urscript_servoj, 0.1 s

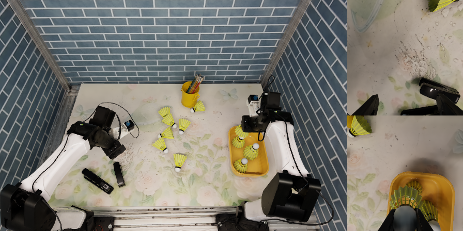R joints -12 84 74 -52 -9 -10, 354 -352 180, 47 6 -88, 3 -100 -6, 25. L joints -20 80 66 -57 1 34, 288 202 151, 30 -13 -95, -78 -60 -17, 75. Camera -107 -22 926, 57 -2 -82, -2 -100 1
servoj([-0.2024, 1.4721, 1.2885, -0.9100, -0.1570, -0.1804]) # right
rq_move(186) # right
servoj([-0.3458, 1.3979, 1.1606, -0.9964, 0.0148, 0.5966]) # left
rq_move(47) # left

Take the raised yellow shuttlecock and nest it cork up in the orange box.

servoj([-0.2127, 1.4608, 1.2681, -0.8490, -0.1061, -0.1914]) # right
rq_move(206) # right
servoj([-0.3306, 1.4189, 1.1837, -1.0438, -0.0336, 0.6115]) # left
rq_move(50) # left
